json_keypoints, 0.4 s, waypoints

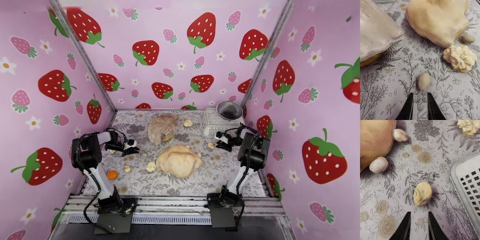R 326 -330 63, 26 66 -71, 93 -36 1, 24. L 314 231 61, 0 -83 -56, -100 4 -6, 19. Camera -133 -60 899, 64 -1 -77, -4 -100 -2
{"right": {"points": [295.4, -408.6, 147.6, 305.8, -321.7, 62.6, 347.1, -337.6, 62.9]}, "left": {"points": [313.9, 330.4, 128.7, 294.2, 231.9, 60.2, 333.1, 230.3, 62.3]}}

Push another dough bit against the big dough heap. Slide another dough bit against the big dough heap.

{"right": {"points": [300.2, -412.8, 144.5, 311.0, -325.9, 59.6, 351.8, -341.9, 59.7]}, "left": {"points": [313.9, 331.9, 125.7, 290.4, 234.3, 57.4, 328.1, 232.4, 57.5]}}
